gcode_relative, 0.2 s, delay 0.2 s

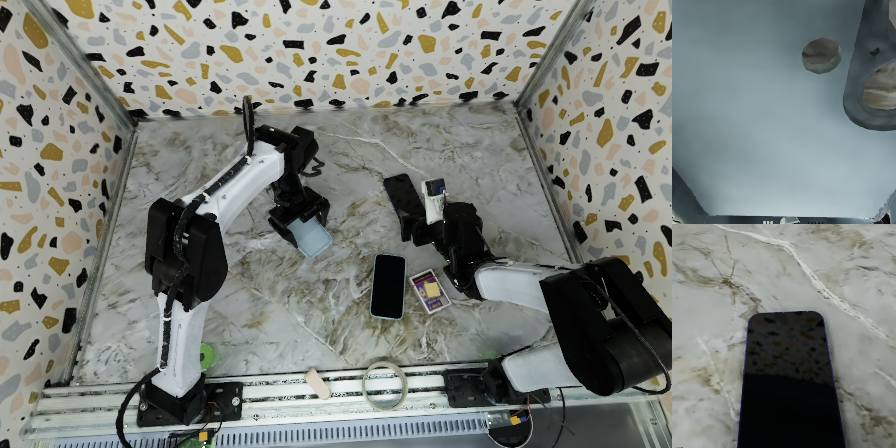R 379 -200 64, 85 21 -48, 23 -97 -1, 92. L 328 62 76, -30 -22 -93, 61 -79 -1, 74. Camera -8 10 775, 45 -1 -89, -5 -100 -1

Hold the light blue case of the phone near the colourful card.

T1 G91 G1 X-22.7 Y12.2 Z8.9 A-0.7 B7.8 C-2.9 S92.4
T2 G91 G1 X0.0 Y0.0 Z0.0 A0.0 B0.0 C0.0 S34.4
